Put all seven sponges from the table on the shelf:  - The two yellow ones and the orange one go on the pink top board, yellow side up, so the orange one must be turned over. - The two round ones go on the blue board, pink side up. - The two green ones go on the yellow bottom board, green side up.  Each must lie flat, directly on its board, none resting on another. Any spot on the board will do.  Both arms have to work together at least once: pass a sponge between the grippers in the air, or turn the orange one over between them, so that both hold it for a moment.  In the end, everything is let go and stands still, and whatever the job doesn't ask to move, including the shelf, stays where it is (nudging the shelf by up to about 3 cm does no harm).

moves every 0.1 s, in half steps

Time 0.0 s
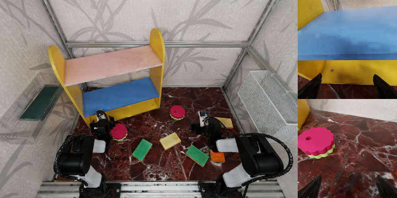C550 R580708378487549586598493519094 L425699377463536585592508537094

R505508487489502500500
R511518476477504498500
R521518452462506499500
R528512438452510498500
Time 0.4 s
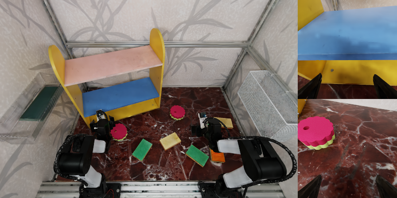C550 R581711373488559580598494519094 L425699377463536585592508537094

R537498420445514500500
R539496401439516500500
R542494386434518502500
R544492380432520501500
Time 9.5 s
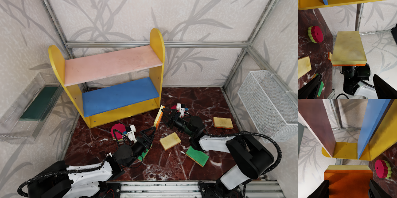C550 R516664365418492556496600508058 L507667337569497573506401490094

hold
hold
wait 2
L505496515500502500500
L510490531503506499500
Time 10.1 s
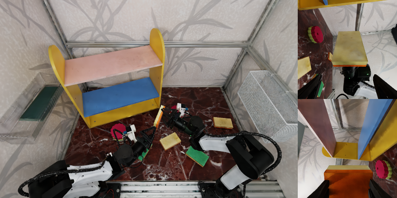C550 R516664365418492556496600509058 L507667338569498573507401491094

L513488541
L514488539503506499500
L516488527501506498500
L515490522501506498500
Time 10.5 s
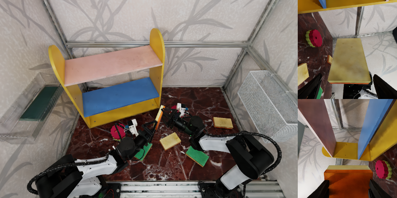C550 R516664365418492556496600509058 L509665345569498573507401491094

L512494519
L509498518
L505498510
L503496503
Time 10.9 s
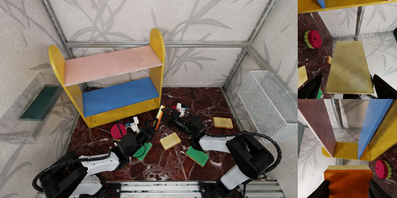C550 R516664365418492556496600509058 L510666348569498572507401491094

L503496499
hold
hold
hold
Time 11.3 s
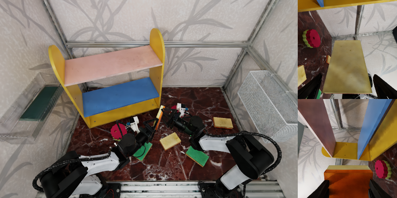C550 R516664365418492556497600509058 L511665348570497571506401490094

L499500502500498500460
L499500502500498500460
L499500502500498500470
L499500502500498500487
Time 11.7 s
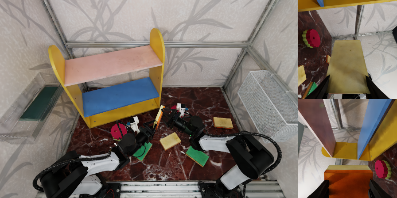C550 R516664365418492556497600509058 L511665348570497571506401491058

L500500500500498500488
L500500500500500500488
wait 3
R500500500500500500536
R500500500500500500536
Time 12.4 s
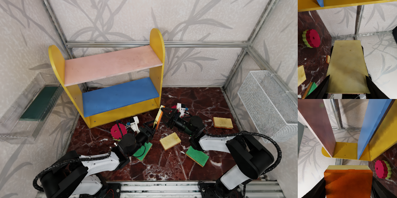C550 R516664365418492556497600509081 L511665348570497571506401490058

R500500500500500500524
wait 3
R506500496 L494504492
R512500491 L486508485499498502490
R519500481 L475520470495498507490
R528502474 L460534456492496512490
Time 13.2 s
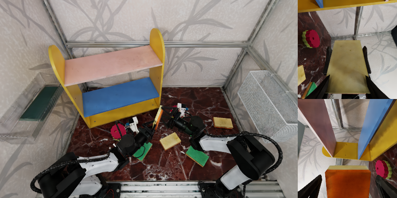C550 R516664365418492556496600509093 L509664346570496572505401490058

R540520465498498495500 L448562448487494530490
R547536463496496488500 L441590450482492547490
R549548470497498478500 L435574469484488558490
R548554479500500470500 L430550482487486561490
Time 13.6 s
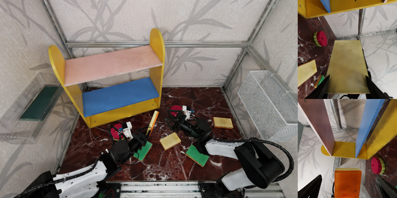C550 R524666361418495557501600509093 L501666339567506574517402492058

R544560490503502461500 L424518494490482564490
R541570498506502453500 L420490504494480566490
R540572508508504448500 L409470506494476572490
R540568514511504445500 L399468505494474578490
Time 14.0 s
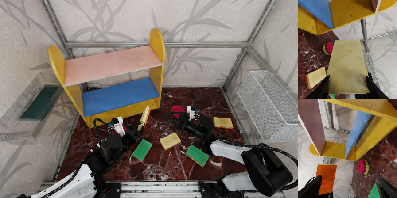C550 R530672363421509560521597514093 L490653340557516581538408492058

R540558520515506444500 L392452505492472582490
R538544526520506443500 L388438505494470585490
R536536530522508444500 L391432508491470586490
R537536532522510442500 L394434513490472588490
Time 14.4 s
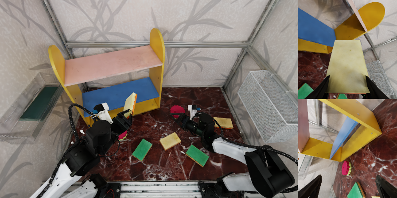C550 R535678367426523564546586521093 L476630342537524590563423495058

R541538534521510442500 L395448522483472590490
R543538534521512442500 L393450526481472589490
R544540537519510441500 L391444534480474586490
R544542537519510441500 L390440542482476583490
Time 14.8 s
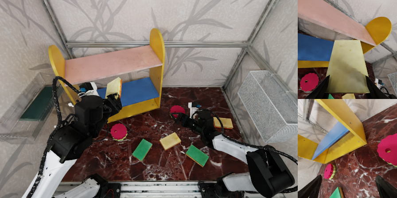C550 R540682372437534570568568528093 L461612350511534593586449508058

R546546539517510440500 L385446561482476576490
R546548539515512440500 L390454578483478572490
R545546541512512441500 L392474596482482564490
R547542542514512441500 L396484603483486555490
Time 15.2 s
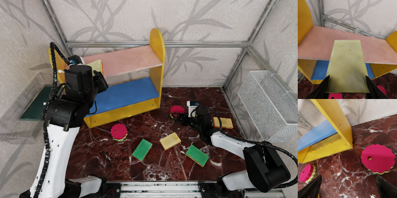C550 R545686378450542576584544530093 L442600367483536592594478526058

R545538541514512441500 L402502599484490545490
R546538539514512443500 L410514593485494537490
R541534540512510447500 L429526577488498528490
R535530538513510452500 L441526566495498520490
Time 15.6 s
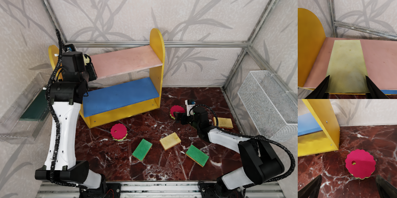C550 R551691384466548581594519529093 L426603382469539587594496535058

R527532539512508460500 L462530548498502512490
R520534539513508469500 L473538539497502508490
R511542536509506480500 L485546531494502504490
R504546531507504487500 L491550526495502502490
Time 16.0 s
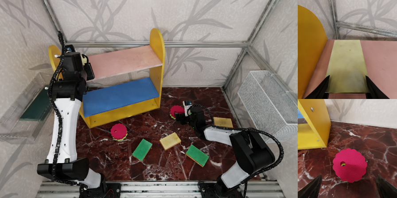C550 R554699388476551583596502527093 L421607387467539586594500535058

R500544523503502492500 L493548519493502502490
R498540518499502496500 L494544511493502502490
R498522512 L497524503
R499508510 L498516499
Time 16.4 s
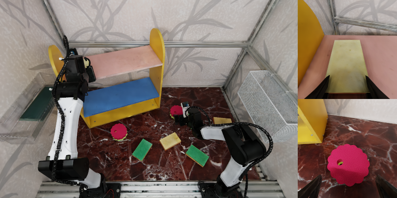C550 R554705390477553582596500527093 L421613390468541585594501535058

R500500506 L499508497
R500500506 L499508496
R501502504 L498508495
R501502504 L498508493
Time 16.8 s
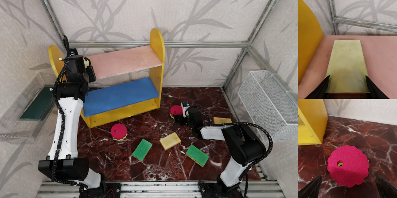C550 R554705391477552582596499527093 L421614390468541585594501535058

R501502504 L498506493
L501500492
L501496492
L500496494
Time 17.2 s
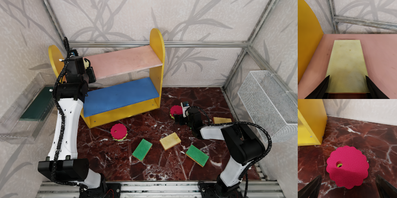C550 R554705391478552583596499526093 L421614389468541585594502534058

hold
hold
hold
hold
R495514509501500503500 L500502500498500499529
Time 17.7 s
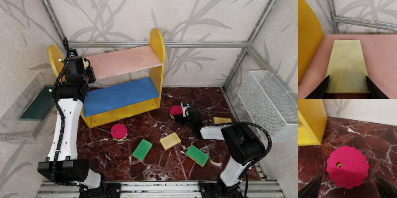C550 R554705391478551583596499526093 L421614389468541585594502534062

R490528518503500503500 L500502500498500499529
R491542520 L500502500498500499520
R491542518
R491528518
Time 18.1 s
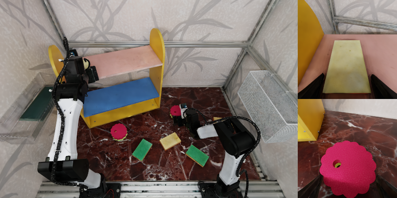C550 R553714393478553582596499526093 L421614389468541585594502534086

R491518518505500504500
R493514514
R495516509501500503500
R497510503
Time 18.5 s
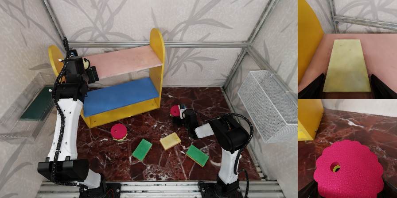C550 R553717396478552583597499526093 L421614389468542585594502534086

R497504501
hold
L501504503
L501504503
L499504502
L499504502
L501504503
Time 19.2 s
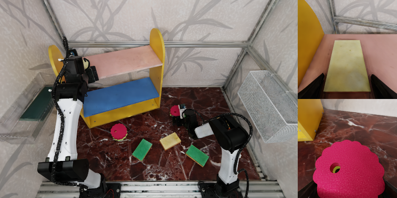C550 R552717396478551583597500526093 L421614389468541585594502534086

L499504502
L499504502
L499504502
L501504503
L499504502
L499504502
L499504502
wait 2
R501502498499500497468 L502500494
R501502498499500497468 L505498487
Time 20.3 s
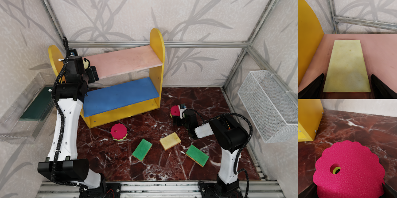C550 R552717396478551583597500526083 L421614389468542585594502534086

R501504498498500499479 L507496473496498501500
R501504498498500499479 L513492458494498500500
R501498496496500499479 L514480437496494501500
R502492494 L518466417497494501500
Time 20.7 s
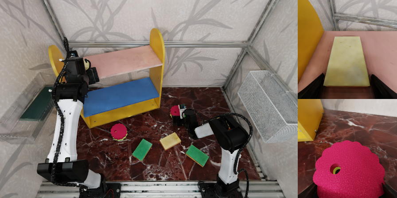C550 R552717396478551583597500526083 L422615386468544584594502535086

R504480489491500495490 L522460408502492501509
R506470483487500493490 L522454408509488499509
R502440482487502495490 L527472418511486498505
R499412485492504497490 L527500429510482497500
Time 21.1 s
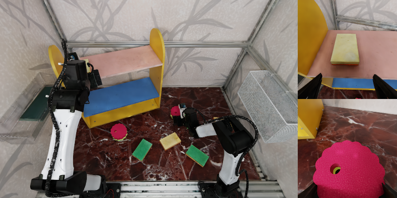C550 R552713394479556580596499526083 L428610375467542585593500536093

R472390484500504500490 L531550441503482497500
R450382478506504502490 L534578452499480496500
R420396470504498501490 L534592457502482494500
R404408464503496499490 L534588457506482494500
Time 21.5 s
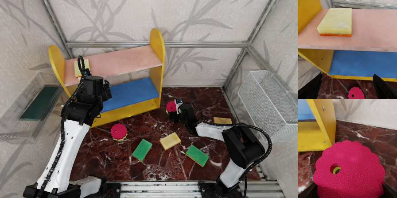C550 R540697390475553581595500530083 L437626368465548581592502539093

R397414472501496498490 L530586457509480493500
R395414480501498498490 L527584459512480491500
R396418500499498497490 L526586462512480491500
R399434515495500496490 L525592464511480493500
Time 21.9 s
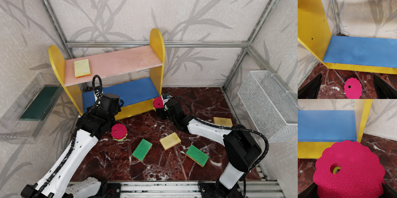C550 R518681388468550581593500537083 L444645361464551578591501542093

R404464543491502490490 L525592466511482493500
R412486558486504486490 L524594468511482493500
R423488575488506487490 L522596467513482494500
R434480581491506490490 L524596468513482494500
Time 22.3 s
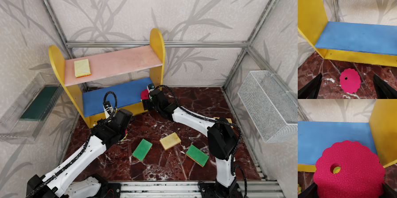C550 R500675400468552579592500538083 L451665356462552577590499544093

R451482574496508494490 L529596472513482492500
R460490564498506495490 L531598477512482491500
R474508556497506497490 L532600486511486493500
R476516555499506497490 L530600492512490496500
